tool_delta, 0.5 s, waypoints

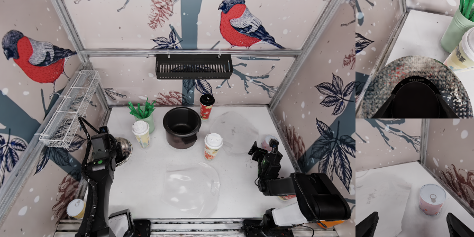R 449 785 456, 36 22 91, 93 2 -38, 90. L -303 716 408, -21 69 70, 96 1 28, 49. Camera 908, 0 77 63, 100 0 0

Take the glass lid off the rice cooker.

L436487595501518498458
